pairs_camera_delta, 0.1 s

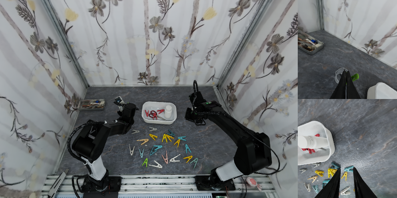R 254 122 874, -7 34 94, 94 33 -4, 29. L -164 40 955, -28 -49 83, 87 -49 0, 3. Camera 891, 0 -64 -77

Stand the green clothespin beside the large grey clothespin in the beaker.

R: position x=+0 y=+0 z=+0 rotation rx=+0.1 ry=-0.1 rz=+0.0 grip=+1 | L: position x=-6 y=-1 z=+1 rotation rx=+1.6 ry=-0.9 rz=-1.1 grip=-3
